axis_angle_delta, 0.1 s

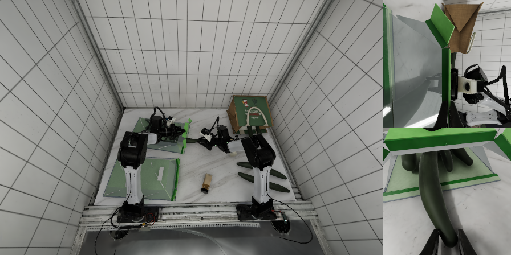R 428 -29 24, 36 82 -45, 92 -40 -1, 23. L 454 79 98, 22 -95 -21, -3 -22 97, 1. Camera -137 67 909, 61 -4 -79, -2 -100 3

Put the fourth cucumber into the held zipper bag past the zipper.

right position: 0.2 -0.1 -0.1; rotation: -0.40 -0.16 -0.90 0.7; gripper: 1.1
left position: 0.0 0.0 0.0; rotation: -0.12 -0.73 -0.67 0.1; gripper: 0.0
